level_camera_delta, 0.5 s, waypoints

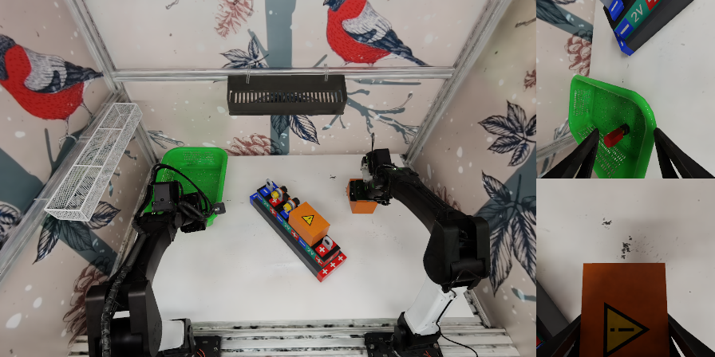R 330 763 560, -1 90 44, 100 1 0, 72. L -214 736 480, 27 73 63, 17 61 -77, 66. Camera 887, 0 77 64, 100 0 0

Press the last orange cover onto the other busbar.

R431438487506480501459 L542493480522516488499
